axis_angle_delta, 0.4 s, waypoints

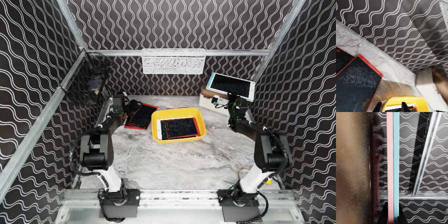R 532 -319 254, 99 -10 -3, 3 1 100, 10. L 501 248 177, 77 -42 -48, 8 -68 73, 30. Camera -119 58 882, 62 0 -78, 1 -100 0

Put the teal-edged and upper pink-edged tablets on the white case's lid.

right position: 0.9 -0.5 0.0; rotation: -0.14 -0.49 -0.86 1.3; gripper: 0.0
left position: -0.1 -0.3 -0.3; rotation: 0.72 0.17 -0.67 1.0; gripper: 2.9
